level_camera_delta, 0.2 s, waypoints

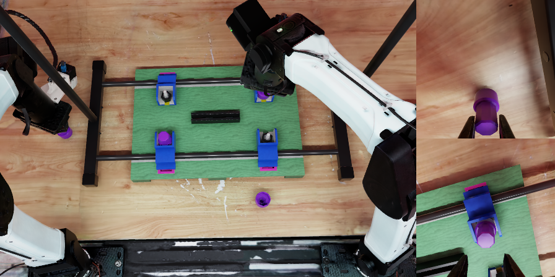R 100 726 367, 5 97 23, 97 1 -26, 38. L -363 796 304, -1 100 0, 93 1 -36, 21. Camera 846, -3 95 32, 100 3 0

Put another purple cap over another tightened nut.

R500500500500500500499 L502485495498499499489
